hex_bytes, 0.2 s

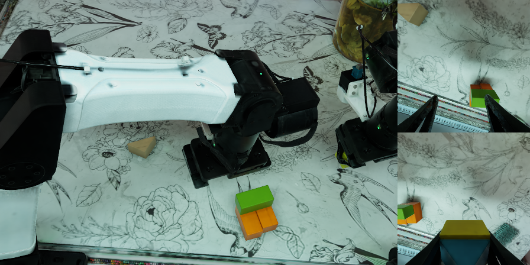R 271 577 342, -6 98 20, 96 0 29, 59. L 42 600 316, -9 99 11, 94 5 33, 77. Camera 701, 1 83 55, 100 -1 0

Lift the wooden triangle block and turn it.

7A76BA7EC8007E97E1CDE91472B84F80D7C17EF2FE
